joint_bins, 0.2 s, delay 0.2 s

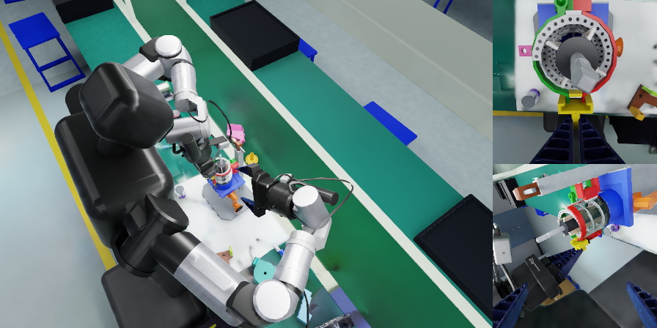R joints -43 -77 36 -103 -139 72 -64, 282 -119 337, -17 84 -52, -20 -55 -81, 103. L joints -98 39 -76 -129 85 86 -29, 224 14 257, 14 1 -99, 7 -100 0, 8. Camera 26 -536 1228, 29 45 -84, 83 -55 0

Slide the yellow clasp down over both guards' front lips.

128 128 128 128 128 128 128 255 130 127 126 129 125 127 128 0
